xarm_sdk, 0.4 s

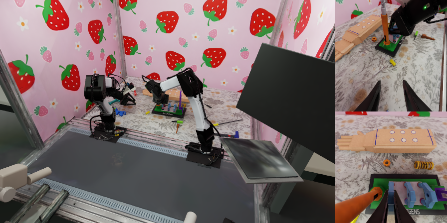R 306 54 86, 71 3 -70, 4 -100 0, 12. L 203 230 108, 40 -71 -57, -87 -50 1, 45. Camera -871 -350 872, 78 25 -58, 30 -95 0
right.set_servo_cartesian([305.9, 53.5, 85.8, -179.8, -45.3, 2.0])
right.set_gripper_position(107)
left.set_servo_cartesian([202.8, 230.5, 108.4, 179.4, -55.2, -59.7])
left.set_gripper_position(399)

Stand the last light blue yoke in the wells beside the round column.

right.set_servo_cartesian([305.0, 51.6, 77.9, -180.0, -44.8, 2.1])
right.set_gripper_position(0)
left.set_servo_cartesian([202.7, 230.3, 108.4, 179.4, -55.2, -59.8])
left.set_gripper_position(397)
